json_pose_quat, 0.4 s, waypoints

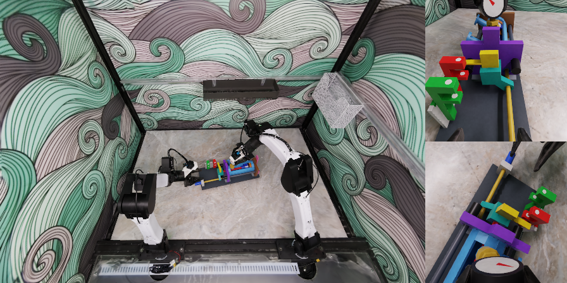R 382 -38 148, -20 62 -76, 75 59 28, 41. L 336 142 88, 23 -93 -30, -97 -24 -1, 48. Camera -114 61 905, 64 1 -77, -1 -100 -2
{"right": {"position": [0.382, -0.038, 0.148], "rotation": [0.225, -0.368, -0.864, -0.260], "gripper": 0.041}, "left": {"position": [0.336, 0.142, 0.088], "rotation": [0.362, 0.632, -0.501, 0.467], "gripper": 0.048}}

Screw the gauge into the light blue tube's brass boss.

{"right": {"position": [0.380, -0.036, 0.148], "rotation": [0.167, -0.507, -0.799, -0.277], "gripper": 0.036}, "left": {"rotation": [0.362, 0.633, -0.500, 0.467]}}
